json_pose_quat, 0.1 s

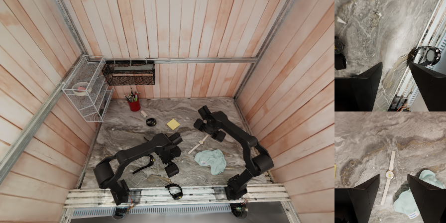R 321 -211 118, 22 -13 -97, -61 -79 -3, 51. L 132 47 98, -18 -16 -97, -90 -38 23, 48. Camera -112 57 892, 63 -1 -78, -2 -100 0
{"right": {"position": [0.321, -0.211, 0.118], "rotation": [0.026, 0.938, -0.322, 0.125], "gripper": 0.051}, "left": {"position": [0.132, 0.047, 0.098], "rotation": [0.115, 0.830, -0.544, -0.032], "gripper": 0.048}}

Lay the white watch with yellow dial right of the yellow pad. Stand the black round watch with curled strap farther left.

{"right": {"position": [0.317, -0.199, 0.094], "rotation": [0.020, 0.928, -0.363, 0.080], "gripper": 0.050}, "left": {"position": [0.071, 0.026, 0.096], "rotation": [0.109, 0.810, -0.573, -0.054]}}
